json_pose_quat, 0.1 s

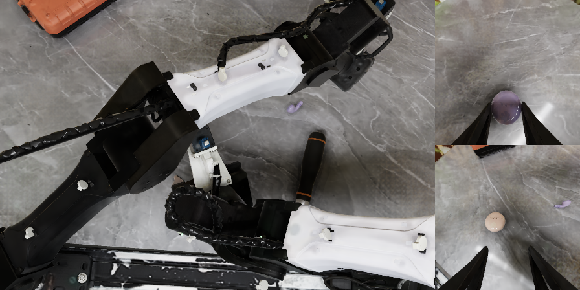R 164 45 59, 58 39 -71, 44 -89 -13, 62. L 398 -201 38, 45 -44 -78, -69 -73 1, 48. Camera -6 5 803, 29 2 -96, 6 -100 0
{"right": {"position": [0.164, 0.045, 0.059], "rotation": [0.143, -0.906, -0.189, -0.350], "gripper": 0.062}, "left": {"position": [0.398, -0.201, 0.038], "rotation": [0.126, 0.876, -0.348, 0.309], "gripper": 0.048}}

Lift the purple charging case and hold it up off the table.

{"left": {"position": [0.394, -0.196, 0.013], "rotation": [0.115, 0.882, -0.352, 0.291], "gripper": 0.063}}
